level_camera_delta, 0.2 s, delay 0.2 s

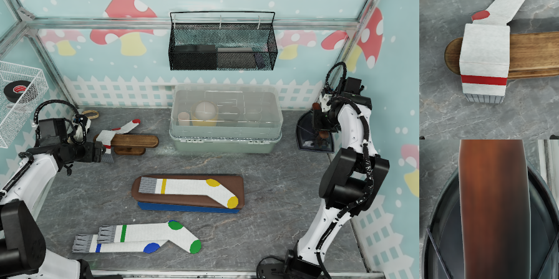R 408 683 590, 4 89 46, 100 0 -8, 27. L -398 716 502, 6 76 65, 100 0 -10, 83. Camera 871, 1 79 61, 100 -2 0

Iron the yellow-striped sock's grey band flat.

R498504488499497500473 L500500500500500500501
